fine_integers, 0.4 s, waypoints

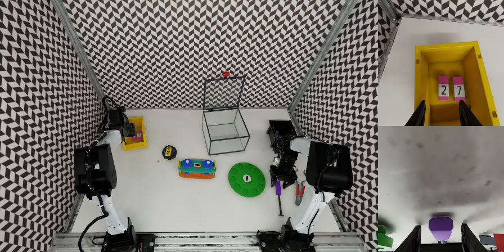R 234 -344 17, -37 6 -93, -17 -99 1, 47. L 500 385 109, 68 9 -72, 13 -99 0, 42. Camera -117 62 886, 63 1 -77, 0 -100 -1
23361,-34406,1652,-30484,2590,5914,4711,50015,38519,10912,-28662,-1851,-11452,4202

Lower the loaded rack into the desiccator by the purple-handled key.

23255,-34401,1636,-30483,2590,5916,485,50011,38522,10887,-28667,-1867,-11448,4194
